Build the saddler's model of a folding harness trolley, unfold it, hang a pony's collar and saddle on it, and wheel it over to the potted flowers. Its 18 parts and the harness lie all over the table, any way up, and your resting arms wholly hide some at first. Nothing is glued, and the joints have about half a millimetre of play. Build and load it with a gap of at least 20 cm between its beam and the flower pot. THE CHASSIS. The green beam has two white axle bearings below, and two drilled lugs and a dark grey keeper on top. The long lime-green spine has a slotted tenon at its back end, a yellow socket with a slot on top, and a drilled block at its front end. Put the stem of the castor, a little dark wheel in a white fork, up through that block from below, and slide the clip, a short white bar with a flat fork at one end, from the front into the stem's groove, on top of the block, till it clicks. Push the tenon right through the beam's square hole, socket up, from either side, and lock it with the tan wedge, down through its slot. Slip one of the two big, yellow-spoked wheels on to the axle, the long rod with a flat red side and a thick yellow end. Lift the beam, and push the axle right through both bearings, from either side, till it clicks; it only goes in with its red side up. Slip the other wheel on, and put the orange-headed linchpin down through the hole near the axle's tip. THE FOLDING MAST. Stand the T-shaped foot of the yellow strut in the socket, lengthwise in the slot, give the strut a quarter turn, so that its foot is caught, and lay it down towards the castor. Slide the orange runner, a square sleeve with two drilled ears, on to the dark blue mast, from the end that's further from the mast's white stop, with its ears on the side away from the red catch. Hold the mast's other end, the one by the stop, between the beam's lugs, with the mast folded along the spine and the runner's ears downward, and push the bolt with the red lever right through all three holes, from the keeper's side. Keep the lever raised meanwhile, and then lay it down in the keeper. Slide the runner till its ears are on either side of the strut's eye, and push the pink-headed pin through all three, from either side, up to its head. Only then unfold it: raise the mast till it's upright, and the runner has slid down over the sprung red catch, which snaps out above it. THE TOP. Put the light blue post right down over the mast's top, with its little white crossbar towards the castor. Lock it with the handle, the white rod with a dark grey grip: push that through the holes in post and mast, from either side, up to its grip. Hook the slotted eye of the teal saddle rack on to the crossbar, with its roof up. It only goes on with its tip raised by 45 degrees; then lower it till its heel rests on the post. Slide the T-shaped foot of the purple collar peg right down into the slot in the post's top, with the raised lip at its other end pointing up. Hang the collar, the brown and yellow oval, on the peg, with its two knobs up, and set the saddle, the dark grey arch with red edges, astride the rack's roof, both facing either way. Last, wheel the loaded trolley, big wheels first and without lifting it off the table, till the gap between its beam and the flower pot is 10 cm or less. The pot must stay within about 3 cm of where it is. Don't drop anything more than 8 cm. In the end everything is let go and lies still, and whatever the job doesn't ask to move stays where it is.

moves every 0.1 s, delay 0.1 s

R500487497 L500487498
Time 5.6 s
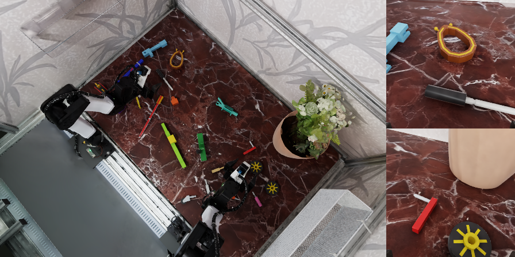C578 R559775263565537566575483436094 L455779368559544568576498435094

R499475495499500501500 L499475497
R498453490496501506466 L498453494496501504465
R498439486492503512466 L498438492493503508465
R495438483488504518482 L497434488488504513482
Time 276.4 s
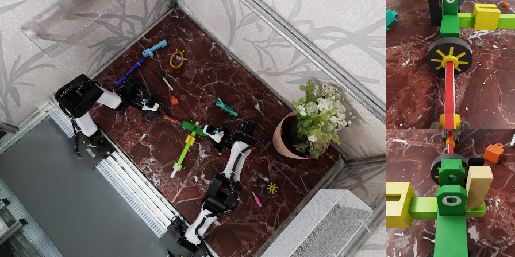C578 R513779300422550538544500590024 L469784322586531459457499410016

L505499497
L504499498
L504499499
L503499499
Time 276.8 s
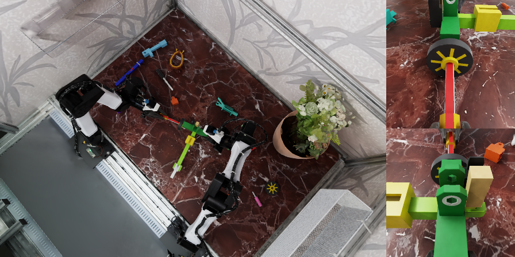C578 R513779299422550538544500590024 L469784321585531458457498410016

L503499499
L503499499
L503499500
L502499500
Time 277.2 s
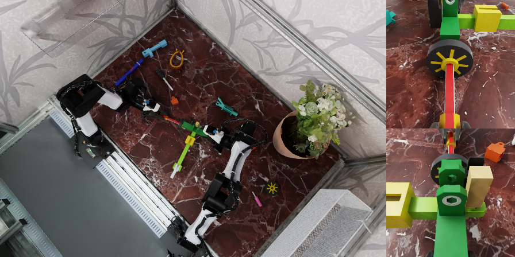C578 R513779299422550537544501590024 L470784321585530458456498410016

hold
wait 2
L502499500
L503499499501500500490
L504499499
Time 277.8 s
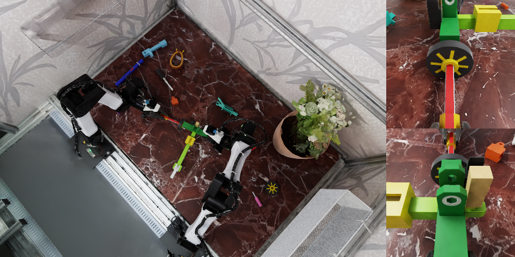C578 R513778299422550537544501590024 L470784321585530458456499410016

L504499499
L503499499
L503500500
L503500500
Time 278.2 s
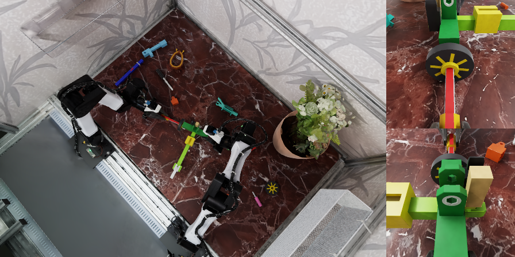C578 R513778299422550537544502590024 L471784320585530458456500410016

L504499500
L504499499
L504499499
L504499499
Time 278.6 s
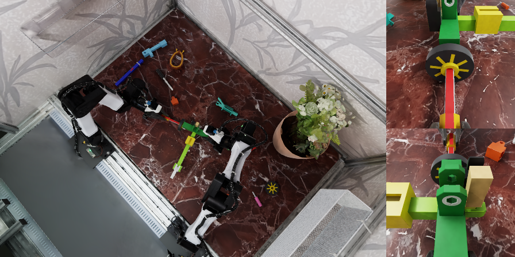C578 R513779299422551537544501590024 L472784320585531458456499410016

L503499500
hold
hold
hold
